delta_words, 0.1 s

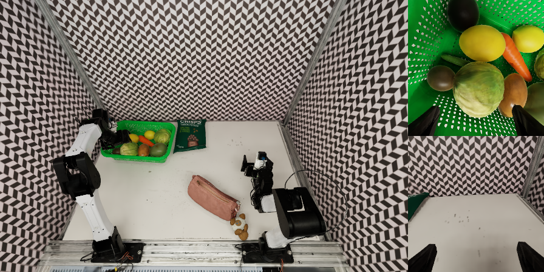R 238 765 489, 5 16 99, 100 2 -5, 93. L -447 766 584, 7 94 33, 95 -15 25, 89. Camera 890, -1 77 64, 100 1 0

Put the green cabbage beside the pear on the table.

L right 1 down 2 near 6 tipnear 2 cw 1 tipright 1 close 1
